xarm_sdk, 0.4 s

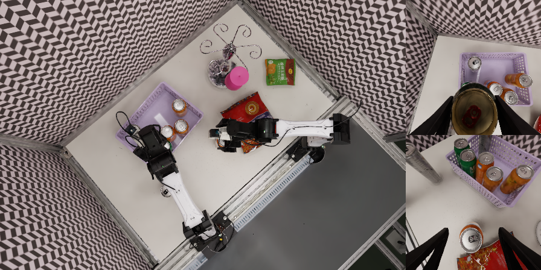R 283 6 173, 40 51 -76, 78 -62 0, 84. L 453 241 274, 57 12 -82, 18 -98 -2, 66. Camera 210 164 1382, 10 -9 -99, -66 -75 0
right.set_servo_cartesian([282.6, 6.4, 173.3, 180.0, -40.3, 51.5])
right.set_gripper_position(794)
left.set_servo_cartesian([453.1, 241.1, 273.9, -178.7, -35.3, 9.5])
left.set_gripper_position(623)

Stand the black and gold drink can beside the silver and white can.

right.set_servo_cartesian([302.9, 14.2, 168.9, 179.9, -40.4, 50.0])
right.set_gripper_position(800)
left.set_servo_cartesian([417.8, 278.1, 311.3, -181.4, -42.8, 11.1])
left.set_gripper_position(242)
